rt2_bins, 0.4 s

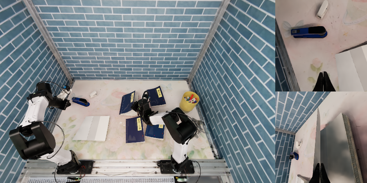R 407 -38 91, 76 48 -44, -3 -64 -77, 3. L 346 397 172, 46 -17 -87, -34 -94 0, 0. Camera -134 -58 887, 64 -1 -77, -1 -100 1

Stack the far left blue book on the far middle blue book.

0 130 127 128 129 128 128 255 128 128 128 128 128 128 255
